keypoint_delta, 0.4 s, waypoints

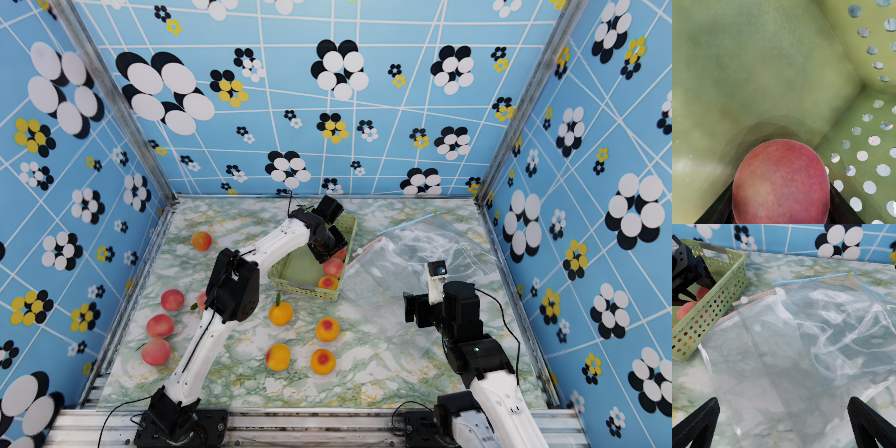R 214 728 377, -12 58 81, 99 0 15, 92. L -4 861 592, 31 92 26, 80 -40 44, 59. Camera 904, 0 77 63, 100 0 0

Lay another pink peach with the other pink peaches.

R500500500495500499504500501 L476413481496503494496497511
